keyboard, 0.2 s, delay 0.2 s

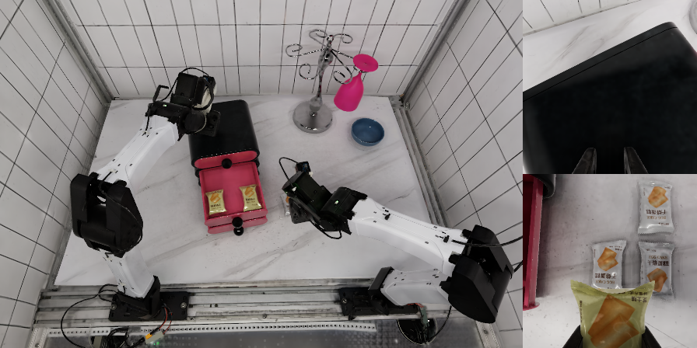R 120 767 352, -12 86 50, 98 1 21, 37. L -142 684 574, 18 78 60, 96 0 -28, 22. Camera 884, 1 86 50, 100 -1 0

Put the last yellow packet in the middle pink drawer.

R> a49 w6 x2 L> x1
